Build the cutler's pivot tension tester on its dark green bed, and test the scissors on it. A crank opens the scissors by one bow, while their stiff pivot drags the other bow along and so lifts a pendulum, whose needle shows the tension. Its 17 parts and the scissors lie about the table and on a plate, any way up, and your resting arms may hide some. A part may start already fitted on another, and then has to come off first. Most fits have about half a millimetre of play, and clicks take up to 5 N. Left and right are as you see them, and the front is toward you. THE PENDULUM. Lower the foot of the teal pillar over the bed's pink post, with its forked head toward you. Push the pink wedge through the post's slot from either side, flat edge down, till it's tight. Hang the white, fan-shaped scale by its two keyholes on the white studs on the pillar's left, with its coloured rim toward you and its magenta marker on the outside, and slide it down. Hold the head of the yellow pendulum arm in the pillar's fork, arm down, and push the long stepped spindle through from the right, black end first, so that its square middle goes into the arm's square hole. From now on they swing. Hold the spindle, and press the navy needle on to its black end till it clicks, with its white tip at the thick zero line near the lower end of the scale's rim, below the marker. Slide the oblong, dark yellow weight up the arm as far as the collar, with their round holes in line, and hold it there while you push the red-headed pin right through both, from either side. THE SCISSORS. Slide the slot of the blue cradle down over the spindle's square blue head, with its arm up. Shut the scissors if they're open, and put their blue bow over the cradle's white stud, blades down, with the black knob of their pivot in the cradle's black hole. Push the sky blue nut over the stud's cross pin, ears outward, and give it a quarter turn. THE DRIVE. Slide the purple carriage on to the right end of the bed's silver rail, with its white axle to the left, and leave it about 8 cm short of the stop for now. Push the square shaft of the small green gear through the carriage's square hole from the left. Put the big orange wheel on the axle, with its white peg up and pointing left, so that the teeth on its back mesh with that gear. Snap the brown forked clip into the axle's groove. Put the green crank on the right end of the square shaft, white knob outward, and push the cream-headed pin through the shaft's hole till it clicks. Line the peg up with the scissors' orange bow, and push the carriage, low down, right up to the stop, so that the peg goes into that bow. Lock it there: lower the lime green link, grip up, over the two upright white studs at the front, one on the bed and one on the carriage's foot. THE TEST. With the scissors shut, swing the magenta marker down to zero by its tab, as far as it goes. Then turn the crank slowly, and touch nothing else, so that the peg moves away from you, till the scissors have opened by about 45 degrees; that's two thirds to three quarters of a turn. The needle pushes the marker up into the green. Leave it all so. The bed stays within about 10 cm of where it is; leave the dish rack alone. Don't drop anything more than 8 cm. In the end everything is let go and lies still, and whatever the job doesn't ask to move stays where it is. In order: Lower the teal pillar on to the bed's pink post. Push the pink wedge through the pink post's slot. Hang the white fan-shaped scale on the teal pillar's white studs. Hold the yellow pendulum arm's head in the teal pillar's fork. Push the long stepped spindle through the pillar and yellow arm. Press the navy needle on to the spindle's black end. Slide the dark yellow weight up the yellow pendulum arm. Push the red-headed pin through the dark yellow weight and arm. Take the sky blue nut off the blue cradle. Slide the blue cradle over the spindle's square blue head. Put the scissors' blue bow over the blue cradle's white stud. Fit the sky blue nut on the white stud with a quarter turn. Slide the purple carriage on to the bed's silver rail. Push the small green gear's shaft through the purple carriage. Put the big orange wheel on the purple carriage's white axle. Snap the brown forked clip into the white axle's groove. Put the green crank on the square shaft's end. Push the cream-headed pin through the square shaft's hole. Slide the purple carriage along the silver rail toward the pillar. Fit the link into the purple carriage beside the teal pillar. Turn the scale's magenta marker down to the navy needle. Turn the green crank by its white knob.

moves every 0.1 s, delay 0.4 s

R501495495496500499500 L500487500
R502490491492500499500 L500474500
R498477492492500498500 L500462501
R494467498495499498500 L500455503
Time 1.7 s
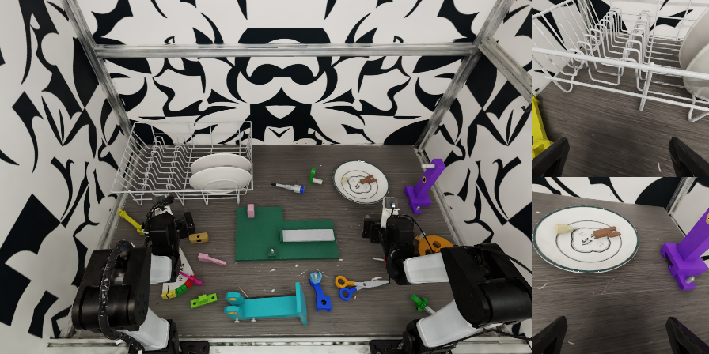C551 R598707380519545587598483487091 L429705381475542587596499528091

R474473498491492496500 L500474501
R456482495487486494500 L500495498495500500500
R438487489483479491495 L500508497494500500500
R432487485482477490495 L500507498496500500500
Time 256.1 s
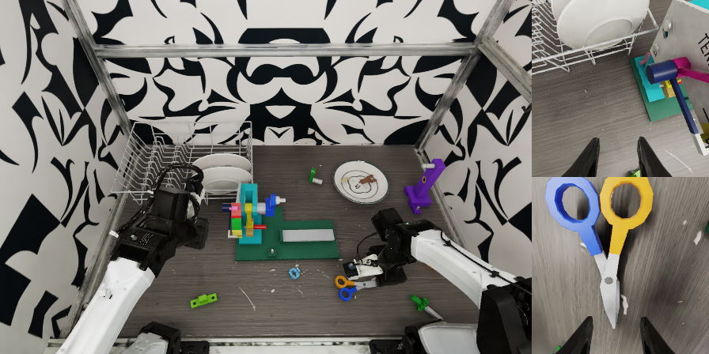C551 R583711333497600500486500599043 L462671352516577562597500475033

R502496492
R501497493
R501499494
R500499497
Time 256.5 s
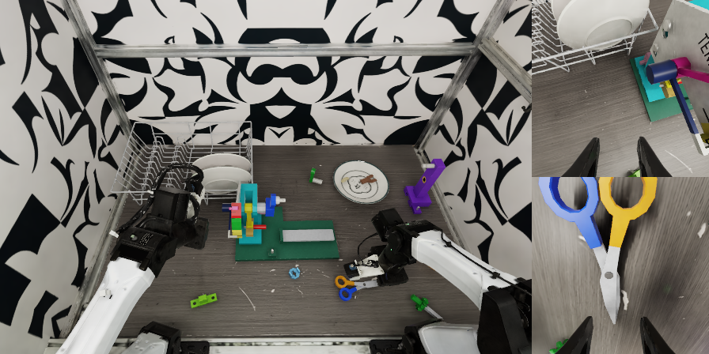C551 R584711333499600501486499599043 L462671352516577562597500475033

hold
hold
R499499502
R499499502
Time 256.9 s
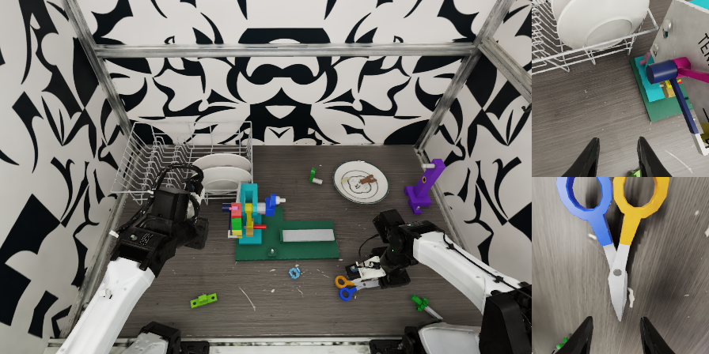C551 R584710331499600499485501599043 L462671352516577562597500475033

R499499502
R499499502
R499499502
R499499502
R499499502
R499499502
R499499502
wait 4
R498508506503498501507
R496515511505497503507
R497522509505497502500
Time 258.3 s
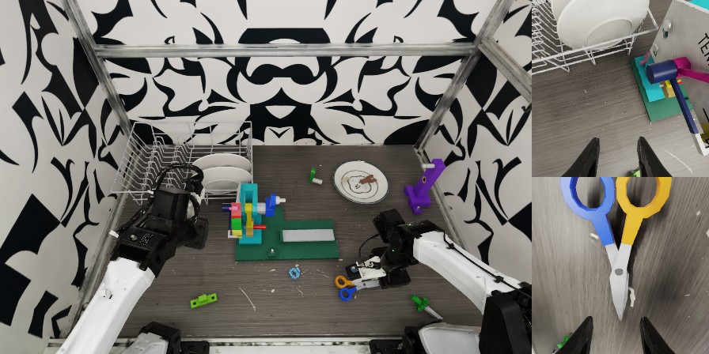C551 R584710331499600499485501599043 L462671352516577562597500475033

R498528503502498501500
R500530496498499500500
R501530492496499500500
R501522493497499500500
R501515494
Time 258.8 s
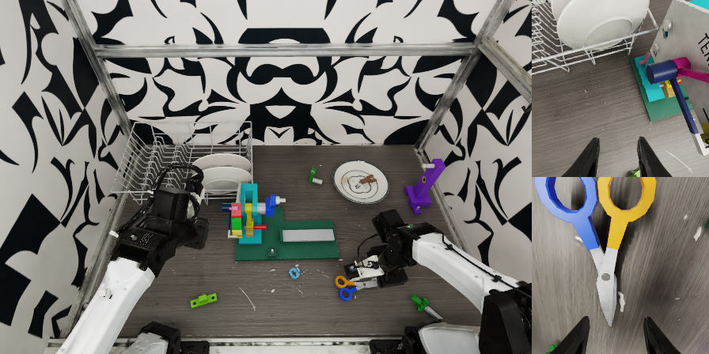C551 R584714333498600504483496598049 L462671352516577562597500475033

R500509497
R500507496
R501507494
R501508492497500500500
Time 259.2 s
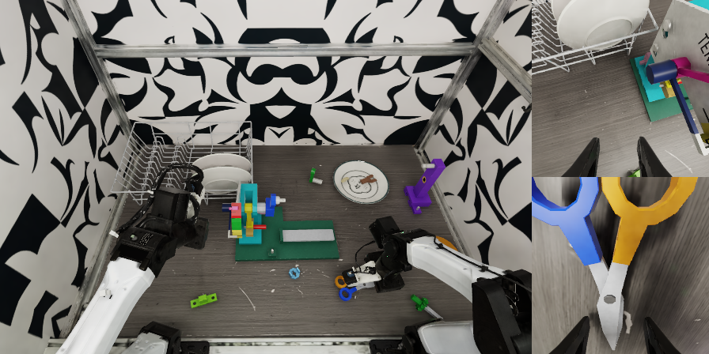C551 R584719332498600502483498598049 L462671352516577562597500475033

R501507493497500500500
R501504495
hold
hold
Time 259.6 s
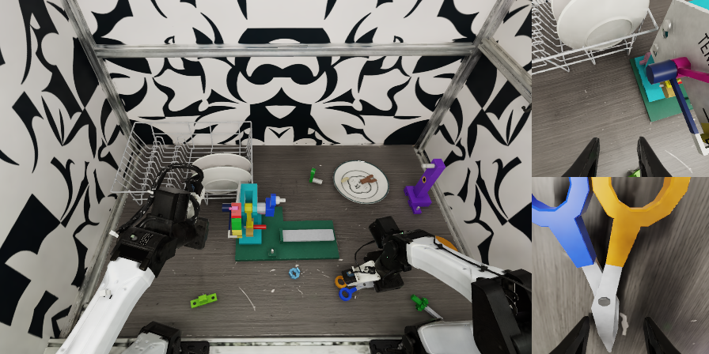C551 R584720333498600503482497598049 L462671352516577562597500475033

hold
R500500500500500500460
R500500500500500500460
R500500500500500500477
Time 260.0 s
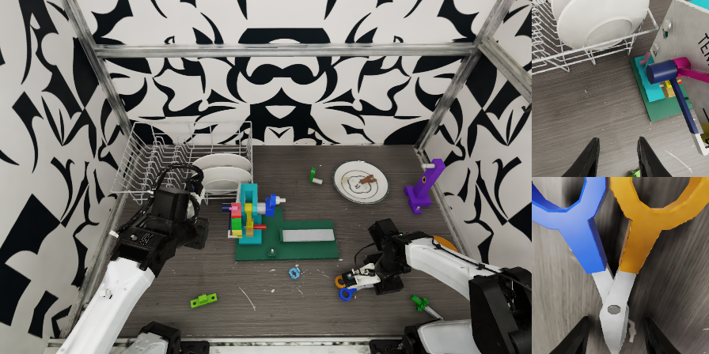C551 R584721331498600501482499598049 L462671352516577562597500475033

R500500500500500500490
R500500500500500500490
R500500500500500500490
hold
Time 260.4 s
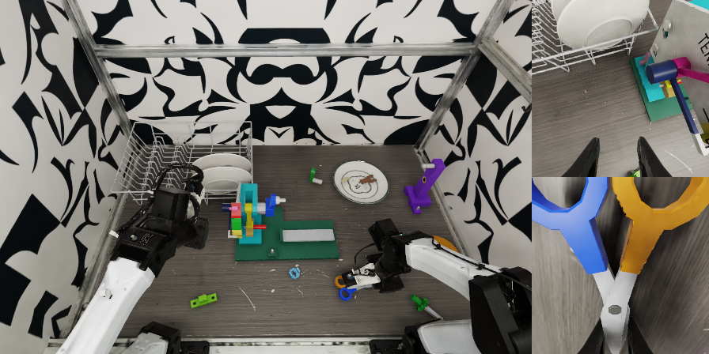C551 R584721331498600501482499598019 L462671352516577562597500475033

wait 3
R500488495497500500490
R499476489495500501490
R487465497496500509490
R473459509500500517490
R452457524500502532490
R436457532499502543490
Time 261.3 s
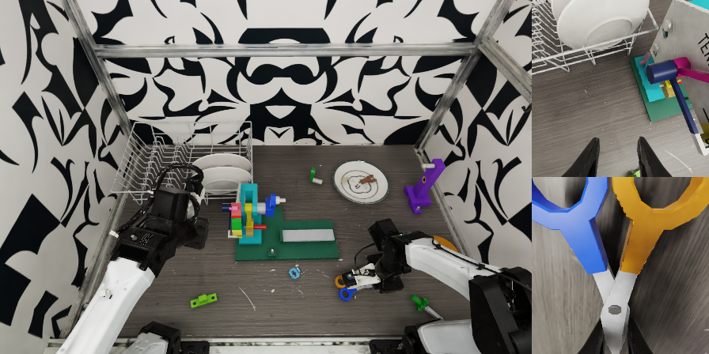C551 R584720330498600498482502598019 L462671352516577562597500475033

R427456539498503550490
R423455543498503553490
R424452545499504553490
R427449548500504553490
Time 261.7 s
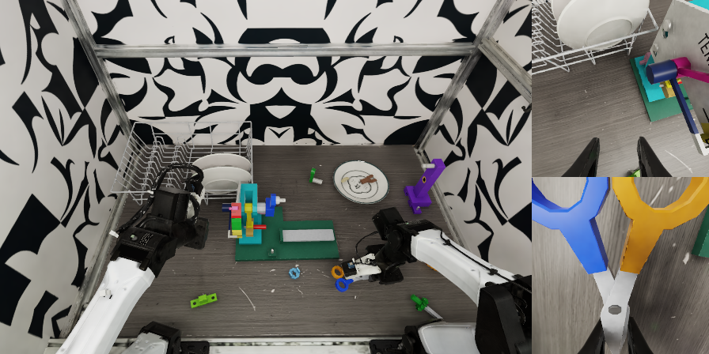C551 R574709336475597499484497599019 L462671352516577562597500475033

R429445551502504553490
R429441553503503553490
R431438549503501552490
R432434544504498551490
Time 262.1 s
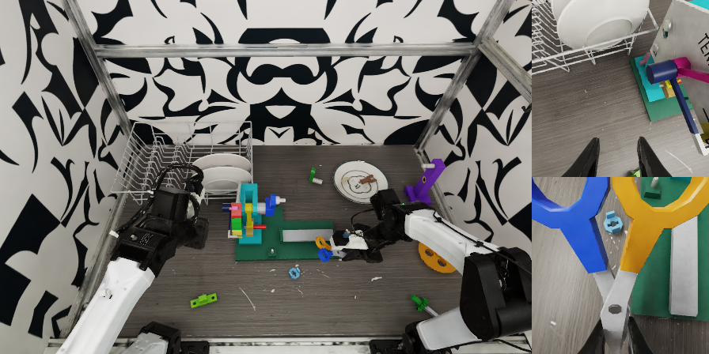C551 R556701346439579497489495599019 L462671352516577562597500475033

R444445530502497544490
R453455520501497537490
R461468513500497528490
R466476509500498522490
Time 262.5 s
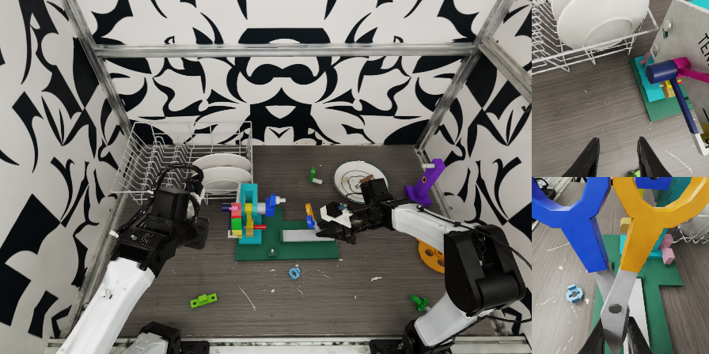C551 R536690363408539503500492600019 L462671352516577562597500475033

R467481503501497515490
R469483499503497509490
R479480500505498506490
R487482504506500504490
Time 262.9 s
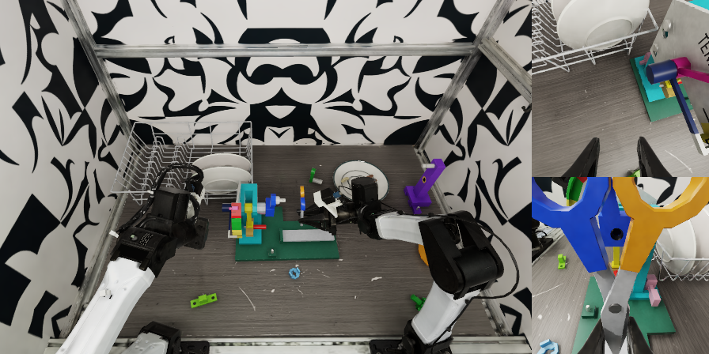C551 R527687368402518503503497600019 L462671352516577562597500475033

R493485508506501504490
R494486509506502503490
R495487508506502503490
R495487508506502503490
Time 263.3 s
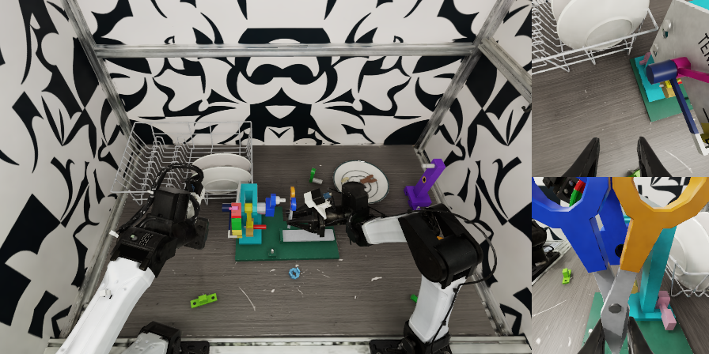C551 R519687366401511498499501600019 L462671352516577562597500475033

R495488507505501503490
R496492504504500502490
R497496501
hold
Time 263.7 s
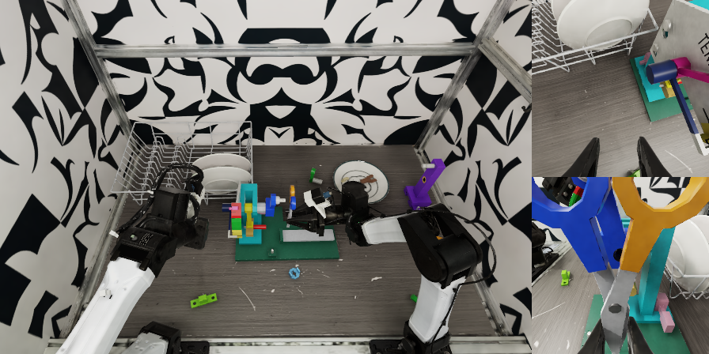C551 R519685366401510499499500600019 L462671352516577562597500475033

hold
hold
hold
hold
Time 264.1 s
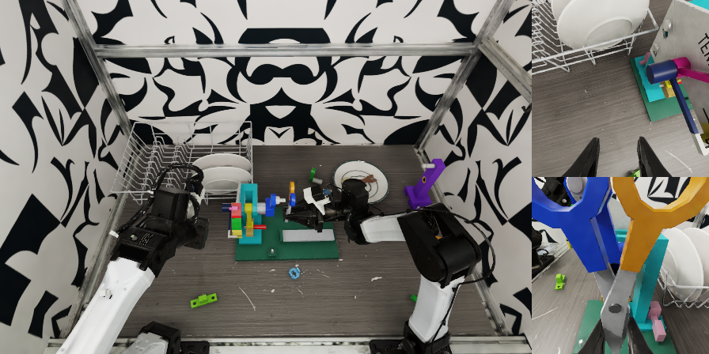C551 R518683368400508500500495600019 L462671352516577562597500475033

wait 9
R499502499
R497502499499499499490
R495501499
R492501499
R493499501
R495499502
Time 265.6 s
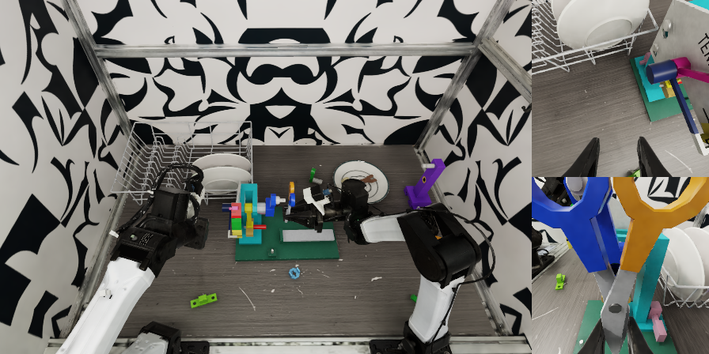C551 R517683368400508500500496600019 L462671352516577562597500475033

R498499503
R499498503
R499498503
R499498503
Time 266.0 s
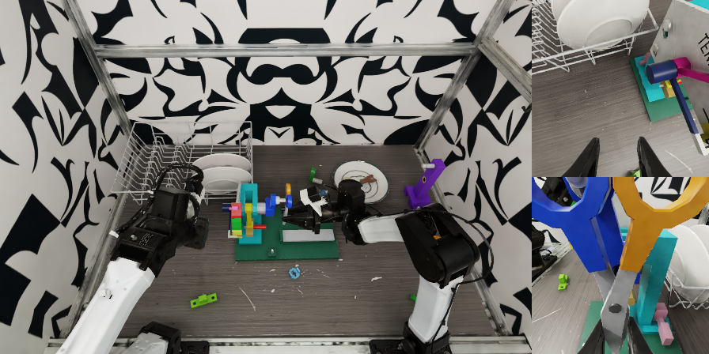C551 R515683367400509498498498600019 L462671352516577562597500475033

R499498502
hold
hold
hold
hold
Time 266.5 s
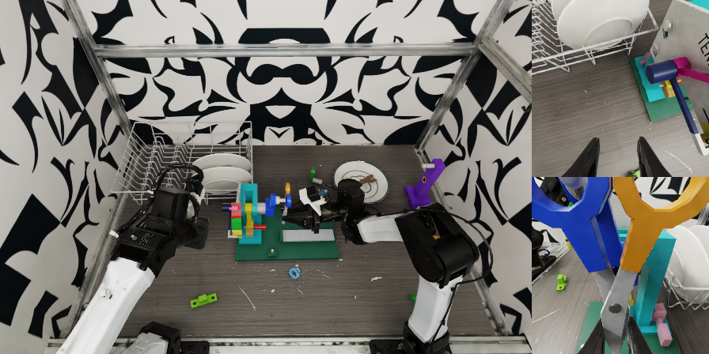C551 R515683367400509499499497600019 L462671352516577562597500475033

R498500500
R495500500
R493500500
R494500500
R494499501
R493499501
R494499501
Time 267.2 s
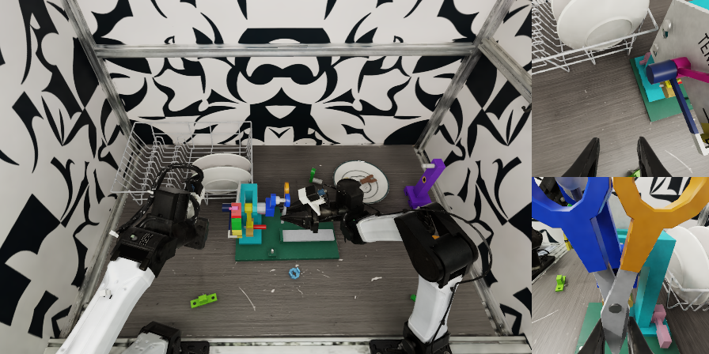C551 R514683367400509499499497600019 L462671352516577562597500475033

R493499501
R493499501
R494499501
R494499501
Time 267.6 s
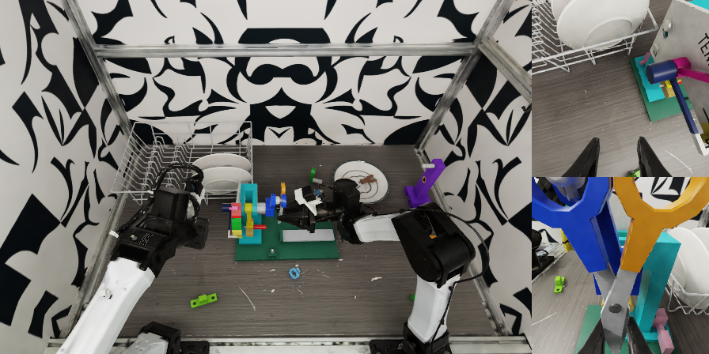C551 R511683367400509499498496600019 L462671352516577562597500475033

R493499500
R494499500
R494500499
R495500498
